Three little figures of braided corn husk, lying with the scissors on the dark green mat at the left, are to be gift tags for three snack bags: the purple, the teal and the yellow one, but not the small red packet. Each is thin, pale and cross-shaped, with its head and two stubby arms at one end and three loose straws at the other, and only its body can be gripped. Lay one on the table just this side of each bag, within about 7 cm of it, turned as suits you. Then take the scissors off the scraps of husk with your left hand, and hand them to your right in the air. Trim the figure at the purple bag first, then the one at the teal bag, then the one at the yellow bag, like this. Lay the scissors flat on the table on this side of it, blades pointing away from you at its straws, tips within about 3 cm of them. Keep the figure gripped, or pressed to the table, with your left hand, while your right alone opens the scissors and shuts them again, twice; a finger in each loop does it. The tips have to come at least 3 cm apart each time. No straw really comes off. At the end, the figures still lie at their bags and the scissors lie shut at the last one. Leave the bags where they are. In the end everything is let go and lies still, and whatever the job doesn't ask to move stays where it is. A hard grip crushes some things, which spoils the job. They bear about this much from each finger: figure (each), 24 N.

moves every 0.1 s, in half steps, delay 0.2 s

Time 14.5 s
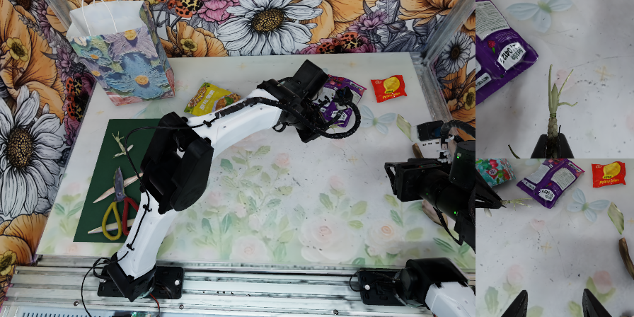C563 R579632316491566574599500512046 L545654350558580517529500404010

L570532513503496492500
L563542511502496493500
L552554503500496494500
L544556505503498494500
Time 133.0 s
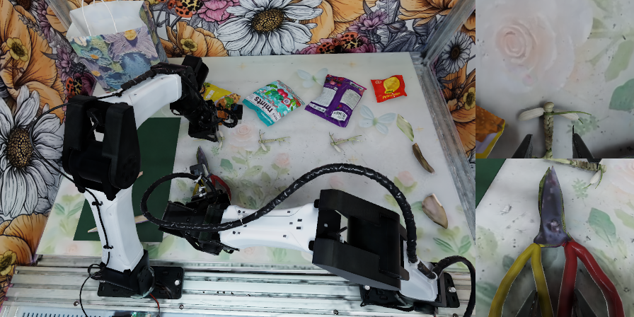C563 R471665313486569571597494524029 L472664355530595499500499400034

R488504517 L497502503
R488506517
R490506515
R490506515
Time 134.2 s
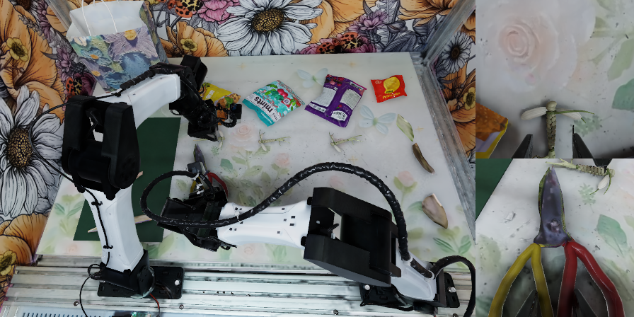C563 R469667316485567573597496524029 L471664356531595500500500400034

hold
hold
hold
R499504501 L497512500
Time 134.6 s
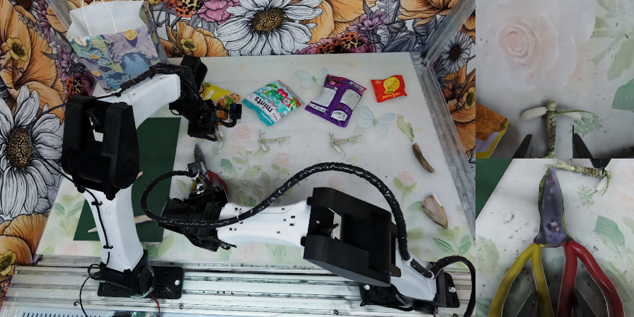C563 R469666316486567573597495524029 L471664356531595500500500400034

R496506501 L496524501
R494508503 L494534503
R497510503 L496540504
R499508501 L498544504
R500506503 L500548503
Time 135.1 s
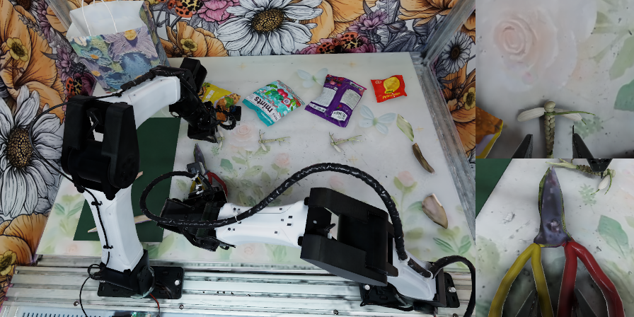C563 R468668316486567573597495524029 L471666356531595500500500400034

L500538503
L501524504500498500495
L500514506500498500495
L500512503500500500494
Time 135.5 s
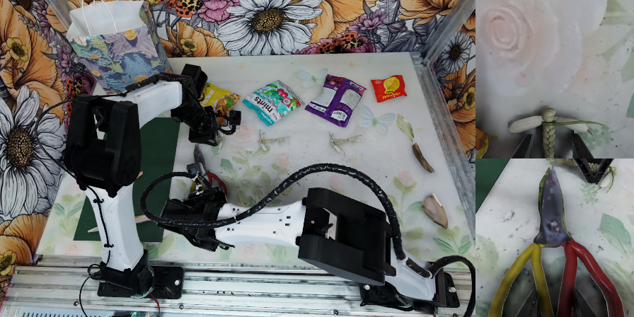C563 R468668316486567573597495524029 L470671356531595500500500400033

L500510500499500501494
L499510499499498501494
L499508499499498501494
R500502506497500500514 L499508499499500501494
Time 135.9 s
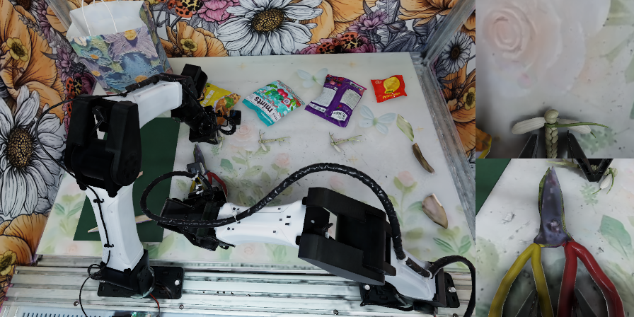C563 R468668317486567573597495523029 L471671356531595501500501400024

R498502510497500500514 L499508499497500503494
R497502514497500500513 L499506499497500503494
R494504514 L497504500499500501494
R493506513 L497500500499500501495
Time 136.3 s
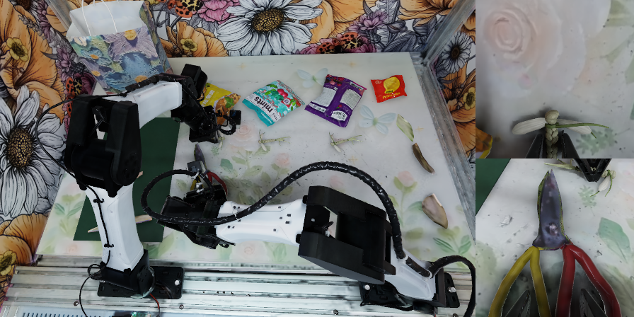C563 R468668318486566574597495523041 L471671356532595501500501400016

R493508510 L497498500
R493508504
R494508500
R496508496
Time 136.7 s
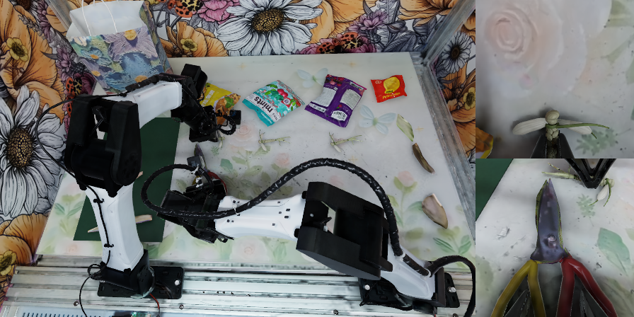C563 R468667321487566574597495522042 L471671356532595501500501400011

R496508496
R496508496496496498540
R494508494496496498540
R497508494496496498531
